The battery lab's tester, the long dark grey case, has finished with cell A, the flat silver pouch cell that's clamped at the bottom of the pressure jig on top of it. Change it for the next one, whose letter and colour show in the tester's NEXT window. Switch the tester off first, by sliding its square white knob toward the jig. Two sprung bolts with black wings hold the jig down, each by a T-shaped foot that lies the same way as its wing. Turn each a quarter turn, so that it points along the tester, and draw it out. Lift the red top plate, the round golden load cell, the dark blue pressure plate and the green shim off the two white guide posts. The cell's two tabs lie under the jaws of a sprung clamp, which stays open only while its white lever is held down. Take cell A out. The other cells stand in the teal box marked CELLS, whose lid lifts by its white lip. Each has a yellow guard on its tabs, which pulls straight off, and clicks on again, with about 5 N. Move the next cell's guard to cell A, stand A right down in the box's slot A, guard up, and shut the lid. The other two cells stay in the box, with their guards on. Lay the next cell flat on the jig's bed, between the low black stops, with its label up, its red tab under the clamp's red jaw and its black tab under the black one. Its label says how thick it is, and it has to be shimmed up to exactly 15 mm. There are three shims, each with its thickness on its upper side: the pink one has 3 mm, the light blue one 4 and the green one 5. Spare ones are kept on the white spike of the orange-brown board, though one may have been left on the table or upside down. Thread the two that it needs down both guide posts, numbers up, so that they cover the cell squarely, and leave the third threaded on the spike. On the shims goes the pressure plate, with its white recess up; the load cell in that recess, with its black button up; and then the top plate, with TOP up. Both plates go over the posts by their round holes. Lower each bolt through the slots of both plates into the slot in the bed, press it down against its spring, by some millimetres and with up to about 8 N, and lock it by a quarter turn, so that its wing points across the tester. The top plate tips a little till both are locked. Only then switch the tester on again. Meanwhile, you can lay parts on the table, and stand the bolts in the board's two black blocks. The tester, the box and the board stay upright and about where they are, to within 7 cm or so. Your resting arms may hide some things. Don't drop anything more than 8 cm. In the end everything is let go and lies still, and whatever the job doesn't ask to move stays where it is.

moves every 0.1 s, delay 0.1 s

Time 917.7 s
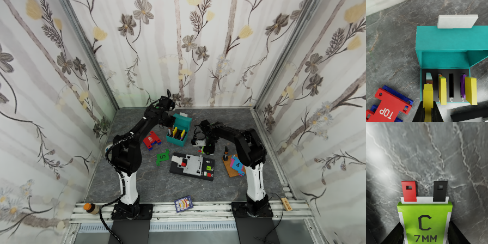C551 R542728371500600500519500598054 L479688399520588542592497462010

L500553499491500504500
L499555495489500505500
L497557491487500505500
L494556488486500506500
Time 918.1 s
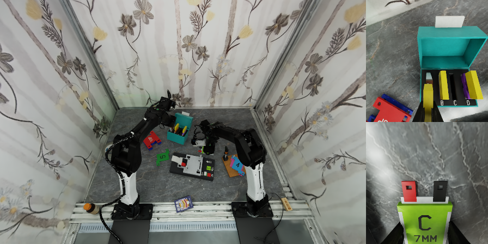C551 R542728371500600500519500598054 L480689403522585547592498462010

L493554485484500507500
L493553483483500507500
L493553481483500507500
L492553481483500507500
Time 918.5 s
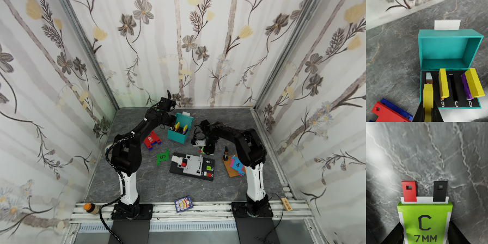C551 R542728371500600500519500598054 L481689404523584549592498461010

L492554480482500507500
L492553480482500507500
L493553479482500508500
L493553479482500508500
